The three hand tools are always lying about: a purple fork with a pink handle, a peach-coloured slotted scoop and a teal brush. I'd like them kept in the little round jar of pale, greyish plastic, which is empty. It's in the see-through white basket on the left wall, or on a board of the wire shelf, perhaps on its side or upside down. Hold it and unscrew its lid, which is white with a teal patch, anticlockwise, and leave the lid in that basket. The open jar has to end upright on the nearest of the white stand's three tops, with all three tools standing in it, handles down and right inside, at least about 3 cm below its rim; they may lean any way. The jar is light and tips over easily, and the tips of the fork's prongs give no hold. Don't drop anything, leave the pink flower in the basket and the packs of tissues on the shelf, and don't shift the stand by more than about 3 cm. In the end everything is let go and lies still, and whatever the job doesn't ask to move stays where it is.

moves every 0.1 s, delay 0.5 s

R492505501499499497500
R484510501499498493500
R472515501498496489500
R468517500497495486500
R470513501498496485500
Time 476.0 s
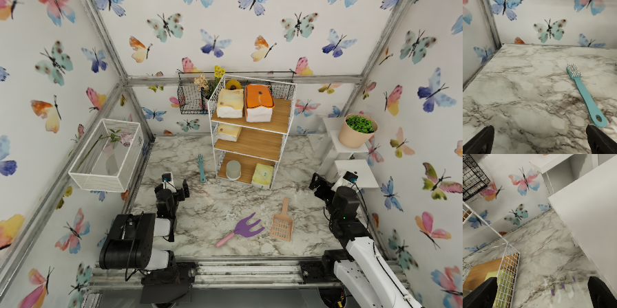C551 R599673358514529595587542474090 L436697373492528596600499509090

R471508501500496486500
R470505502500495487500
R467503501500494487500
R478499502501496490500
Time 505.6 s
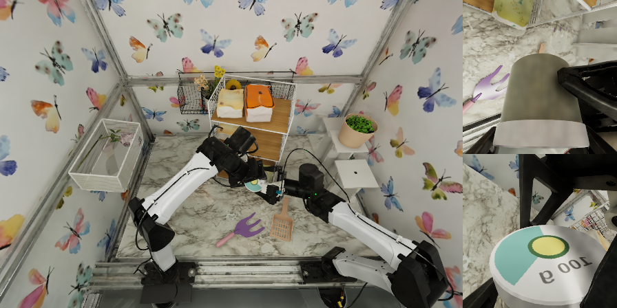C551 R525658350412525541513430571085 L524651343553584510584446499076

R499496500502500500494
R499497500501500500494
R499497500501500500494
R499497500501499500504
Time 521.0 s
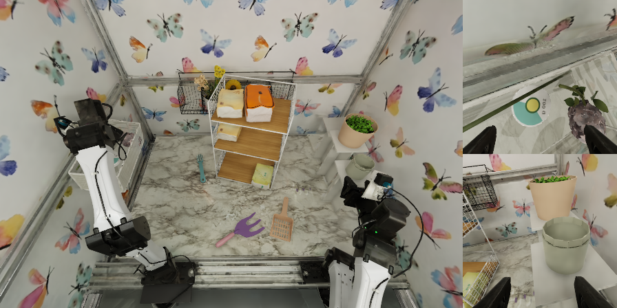C551 R611647341519518596597509479060 L390622365442566548542473587086

R486525495482501511500 L535510528495513502489
R491518496487503508500 L525510523495509502489
R491518497488503507500 L525513524494510502489
R488518497487502508500 L529517525493511501490
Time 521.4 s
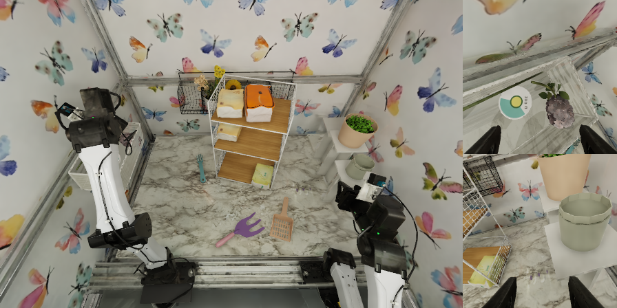C551 R603650337514533593596517480051 L399611368441558556549471582074

R484518499486501509500 L537519529493514501494
R490514500489502507500 L529518524494512501500
R487515500489502506500 L528523524493512500500
R483515500488502506500 L529528526492513499500
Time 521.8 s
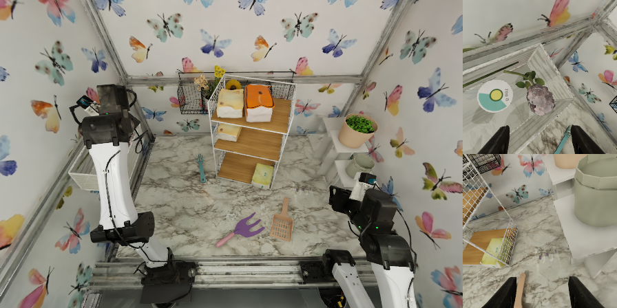C551 R598656336507548587595524480051 L409611374447558562559472576058

R476515501486500507500 L537532531491515499500
R485513501489502506500 L531529528492512499500
R485514501489504506500 L529535528490512498500
R480514500488503506500 L528540527489512498500
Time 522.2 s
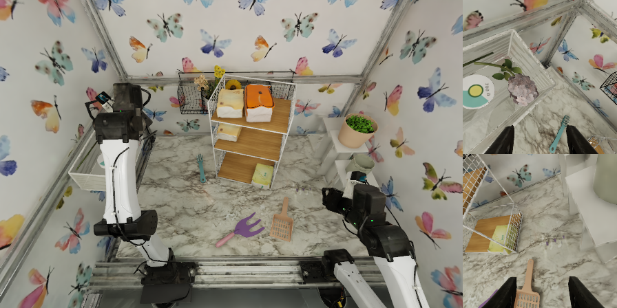C551 R592660336500559581594529479051 L418613378454560566568476569051

R471515501486501506500 L531545528488513497500
R479513502489503505500 L528540525490511498500
R478514500488504504500 L526542523490510497500
R475514498488505504500 L525544521489510497500
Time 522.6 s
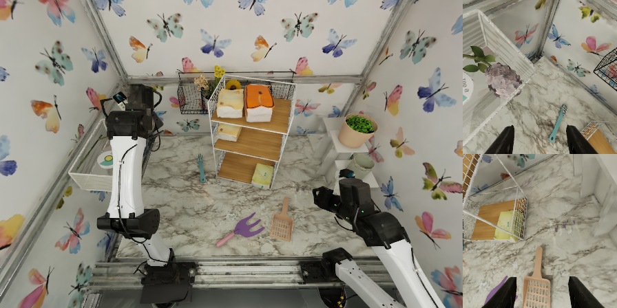C551 R585664337493567574593532480051 L425618383461563567575480563051

R468515499487504505500 L526550522488511497500
R476515499489505503500 L523544520489509497500
R476515497489506503500 L522547518488509497500
R471515495488506503500 L522548516488509496500
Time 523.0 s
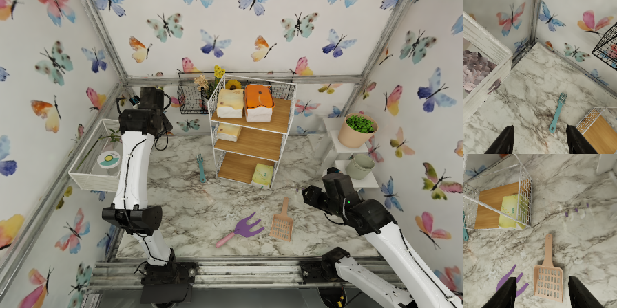C551 R575668337487577563591535477051 L432628388470571564581484556051

R465514495487506504500 L523555515486510496500
R474514496489506502500 L521549513488508497500
R474516493488507502500 L520550512488508496500
R470516490488507502500 L519551510487508496500
